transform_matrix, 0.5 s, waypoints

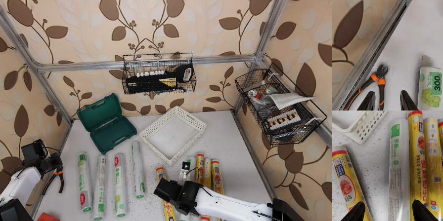R 212 -130 115, 56 -12 -82, -24 -97 -2, 65. L 368 478 129, 55 30 -78, 47 -88 0, 35. Camera -55 -57 869, 70 -3 -72, -7 -100 -2
right matrix: 0.792 -0.242 0.560 0.212 -0.209 -0.970 -0.124 -0.130 0.574 -0.019 -0.819 0.115; gripper: 0.065
left matrix: 0.686 0.472 0.553 0.368 0.368 -0.881 0.297 0.478 0.627 -0.001 -0.779 0.129; gripper: 0.035

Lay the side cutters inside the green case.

right matrix: 0.781 -0.312 0.541 0.200 -0.248 -0.950 -0.190 -0.152 0.573 0.014 -0.819 0.118; gripper: 0.066
left matrix: 0.781 0.420 0.463 0.324 0.359 -0.908 0.218 0.477 0.512 -0.004 -0.859 0.106; gripper: 0.034
